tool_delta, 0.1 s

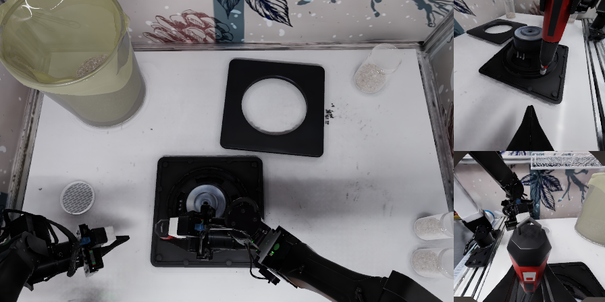R -127 678 51, -98 19 5, 5 2 100, 32. L -245 767 40, 80 51 31, 37 -2 -93, 0. Camera 848, -1 95 31, 100 1 0

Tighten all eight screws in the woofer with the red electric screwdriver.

R475500502500493505468
